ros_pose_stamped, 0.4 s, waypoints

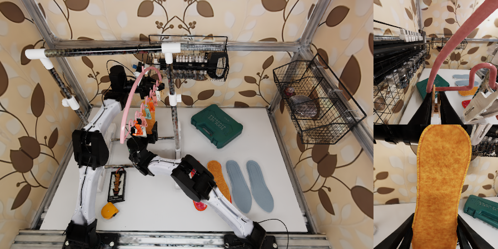R 469 125 177, 99 -16 5, -16 -99 4, 70. L 553 56 330, 4 -100 0, -100 -4 2, 14. Camera -120 -65 887, 64 1 -77, 1 -100 0
right_pose: {position: {x: 0.4688, y: 0.1248, z: 0.1772}, orientation: {x: 0.689, y: -0.041, z: 0.720, w: 0.070}}
right_gripper: {position: 0.0698}
left_pose: {position: {x: 0.5532, y: 0.0563, z: 0.3305}, orientation: {x: 0.516, y: -0.484, z: 0.505, w: 0.494}}
left_gripper: {position: 0.0137}

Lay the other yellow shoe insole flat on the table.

right_pose: {position: {x: 0.4074, y: 0.1111, z: 0.1872}, orientation: {x: 0.709, y: -0.027, z: 0.703, w: 0.047}}
right_gripper: {position: 0.0668}
left_pose: {position: {x: 0.5583, y: 0.0576, z: 0.3344}, orientation: {x: 0.523, y: -0.476, z: 0.514, w: 0.485}}
left_gripper: {position: 0.0073}
